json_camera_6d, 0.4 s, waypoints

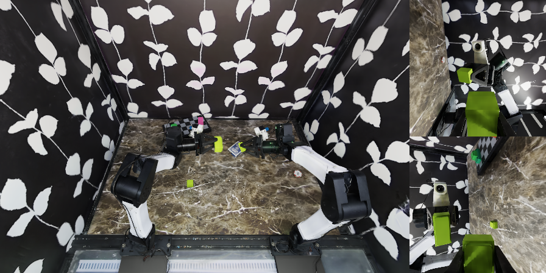R 181 49 847, -89 3 46, 39 61 69, 31. L 43 26 822, 99 -9 9, 1 -65 -76, 31. Camera 884, 2 -64 -77
{"right": {"position": [0.181, 0.049, 0.847], "rotation": [0.258, -0.792, 0.553, 0.385, 0.610, 0.693], "gripper": 0.031}, "left": {"position": [0.043, 0.026, 0.822], "rotation": [-0.128, -0.755, 0.643, 0.009, -0.649, -0.761], "gripper": 0.031}}

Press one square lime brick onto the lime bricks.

{"right": {"position": [0.139, 0.025, 0.806], "rotation": [0.281, -0.780, 0.559, 0.204, 0.617, 0.760], "gripper": 0.017}, "left": {"position": [0.043, 0.026, 0.822], "rotation": [-0.128, -0.757, 0.641, 0.010, -0.648, -0.762], "gripper": 0.017}}
